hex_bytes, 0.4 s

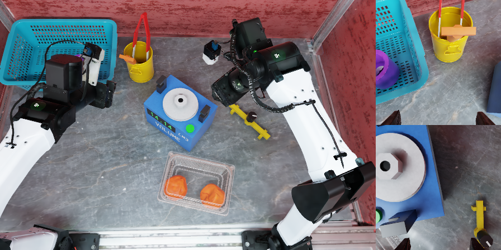R 127 619 367, -26 93 27, 73 0 68, 46. L -197 644 397, 20 65 73, 96 3 -29, 62. Camera 851, 5 92 39, 100 -6 0

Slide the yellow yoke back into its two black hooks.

5A79B685D80385C7EC7DB6907776287EB73C80A4CE
